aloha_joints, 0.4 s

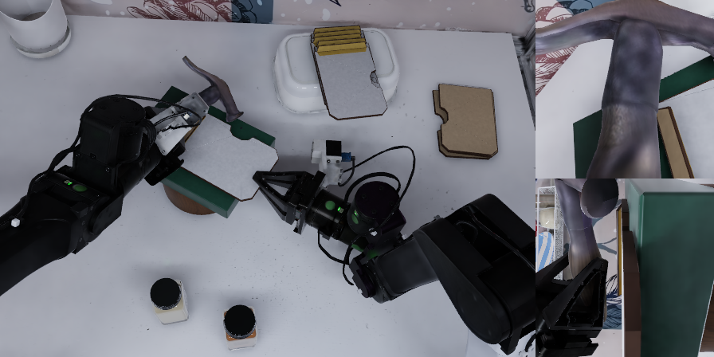R joints 28 115 34 79 -32 88, 346 -12 125, 47 88 -2, -1 -2 -100, 5. L joints -23 89 52 6 -4 35, 418 131 162, 81 -28 -51, -55 -64 -53, 31. Camera -12 4 833, 45 -3 -89, 1 -100 4
[-0.409, 1.546, 0.905, 0.112, -0.078, 0.612, 0.36, 0.494, 2.004, 0.600, 1.382, -0.565, 1.541, 0.06]

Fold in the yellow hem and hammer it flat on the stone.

[-0.291, 1.519, 0.689, 0.663, 0.104, 0.944, 0.01, 0.494, 2.004, 0.600, 1.381, -0.565, 1.541, 0.00]
